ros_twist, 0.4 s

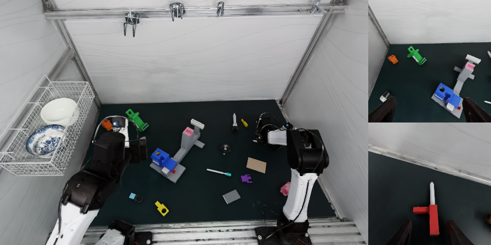R 438 -444 22, 31 -75 -58, -93 -37 -1, 46. L 251 253 338, 88 -5 -47, -5 -100 0, 89. Camera -129 82 875, 64 -2 -77, -4 -100 -1

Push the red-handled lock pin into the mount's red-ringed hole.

right_twist: {linear: {x: 0.001, y: 0.000, z: 0.003}, angular: {x: -0.01, y: -0.02, z: 0.01}}
right_gripper: {position: 0.000}
left_twist: {linear: {x: 0.000, y: 0.000, z: 0.000}, angular: {x: 0.00, y: 0.00, z: 0.00}}
left_gripper: {position: 0.089}
